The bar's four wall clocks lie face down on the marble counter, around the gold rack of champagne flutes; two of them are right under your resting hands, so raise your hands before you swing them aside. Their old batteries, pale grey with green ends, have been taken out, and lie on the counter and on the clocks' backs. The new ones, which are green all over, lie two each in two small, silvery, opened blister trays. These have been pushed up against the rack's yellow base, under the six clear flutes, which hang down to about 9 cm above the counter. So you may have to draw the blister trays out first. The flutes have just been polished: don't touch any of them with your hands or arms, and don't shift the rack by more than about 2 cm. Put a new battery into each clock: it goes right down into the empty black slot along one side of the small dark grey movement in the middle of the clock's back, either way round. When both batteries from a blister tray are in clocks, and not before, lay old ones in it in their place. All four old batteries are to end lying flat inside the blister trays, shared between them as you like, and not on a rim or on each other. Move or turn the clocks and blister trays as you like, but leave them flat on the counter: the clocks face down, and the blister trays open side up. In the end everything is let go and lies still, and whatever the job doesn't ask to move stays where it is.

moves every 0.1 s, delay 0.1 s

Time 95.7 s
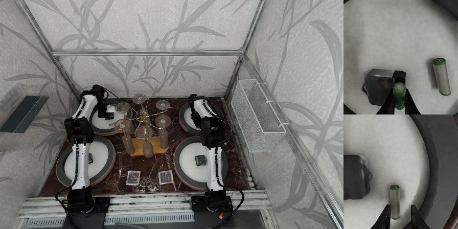C551 R550715397528596504530495405028 L394717416510598515515514402014

R502486506504500499500 L495501501
R502490504 L495501501
R502497500 L496501501
R503501497 L496501501
R503503496 L496501501
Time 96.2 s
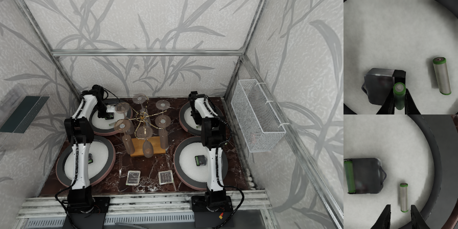C551 R550711400528596510530501404028 L394717416510598515515514402014

R503503496 L496501501
R502503497
R501503497
R501503498
R500503498
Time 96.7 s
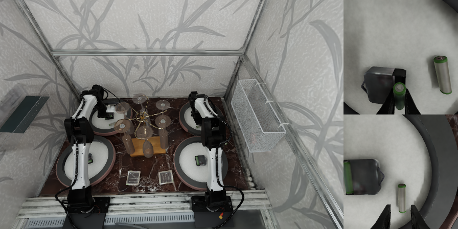C551 R551711400529595509530500404028 L393717417508598515515514402014

R500503499
R500503499 L500501498
R500503499 L502501496
R500503499 L503501496
R500503499 L503501496
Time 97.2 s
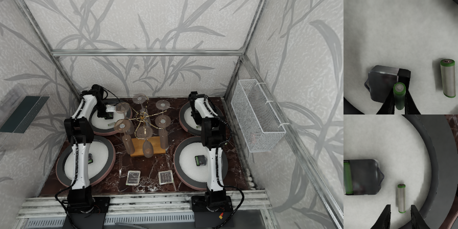C551 R551711400529595509530500404028 L392717418507598517516516403014

R500502499 L503501496
R500502499 L503501496
L503501496
L503501496
L503501496
L502501496
R501508499500498500500 L502501496499501499514
R501514498500496500500 L502501496499501499511
R501516499501496500500 L502501496499501499509
R500510505504497501500 L504500498
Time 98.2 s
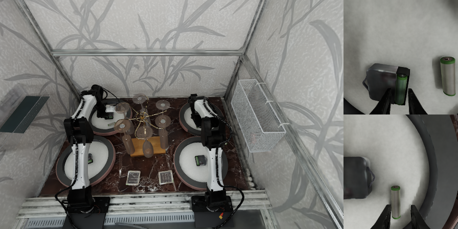C551 R551715397529595505531496405028 L391717417506598517516516403024

R500508509505498501500 L505500498
R500511508503499501500 L504500498
R499506508503499501500 L504500498
R499503508503500501500 L504500498
R500503506 L504500498
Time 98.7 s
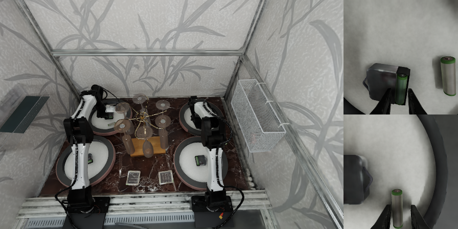C551 R551718398529595508533498406028 L391717417507598517516516403024

R500504504 L504500498
R500504504 L504500498
R500504504 L504500498
R500504503 L503500499
R500503502 L504499500
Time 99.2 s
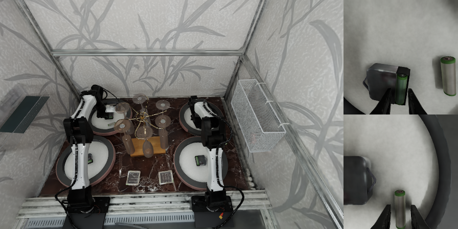C551 R551718399529595510533500406028 L391717417507598517516516403024

R499503501 L503499500
R499503500 L503500499
R499503500 L503499500
L503499500
L503499499
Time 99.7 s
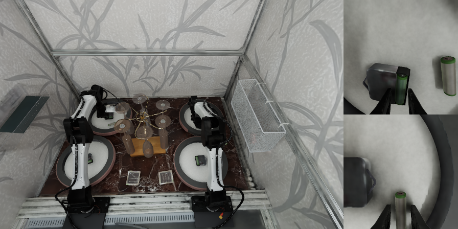C551 R551719399529595510533500406028 L391717417507598517516516403024

L502499499
hold
R499501500500499500471
R499501500500499500471
R499500499499500500487
R499500499499500500487
R499500499499500500487
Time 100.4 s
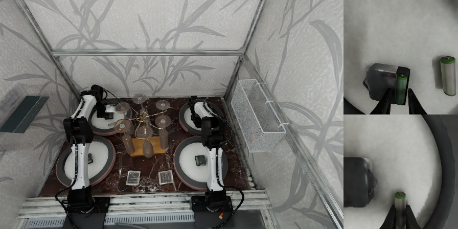C551 R551719399529595510533500406013 L391717417507598517516516403024

hold
hold
R500496499
R500491499
R500482499
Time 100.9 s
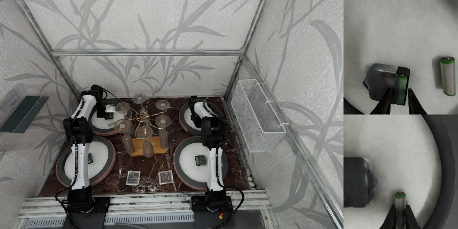C551 R551719399529595510533499406013 L392717417507598517516516403024

R500473499
R495452488503489499490
R490434474505478497490
R481433454507461496490 L500495500
R470433448511447497490 L500490500502500500500
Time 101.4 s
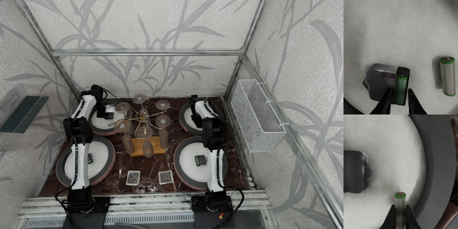C551 R551711393528595509543496410013 L392717417507598517516516403024

R463453445513438498490 L499488502
R461472450512435499490 L497485507506500502500
R461485452512433499490 L496483509507500502505
R459488451513432500490 L496480509507499503505
R459490449514431501490 L496477510508499503500
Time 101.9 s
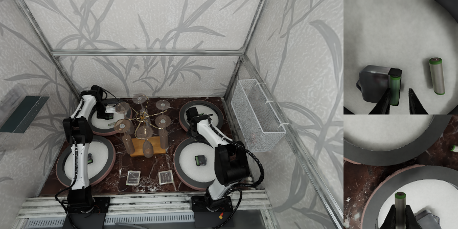C551 R539700364514595529593498463013 L393717415510599514516512402027

R458491447514431501490 L495474511509499503500
R457497446513431501490 L497471509509498501500
R456503444512431501490 L497468509509497499500
R453509447510431502490 L500466507509494495500
R451511449508432502490 L502465505508492492500
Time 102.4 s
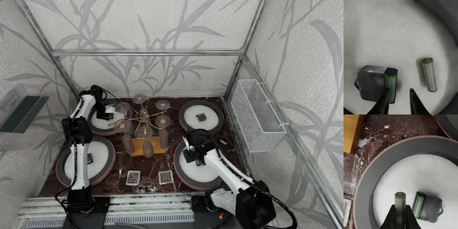C551 R526702338484592535589498545013 L394715413512598513517511402029

R444508455505432502490 L505462499507489486500
R439504459502432502490 L506459495507486482500
R436500463499436500490 L508459491506484478500
R434496466498439498490 L510458492507483476500
R445498475499453499490 L512476496508483476500
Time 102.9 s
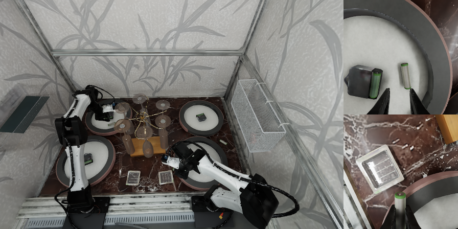C551 R506709320470595507525501597013 L399708405531594510531500405029

R460504481500466501490 L513494499509484477500
R479510489500482503490 L508512508510488485500
R487514494501490504490 L501519519513492492500
R489507498502495506490 L496507528515495498500
R491503498501496506490 L493495529515496501500
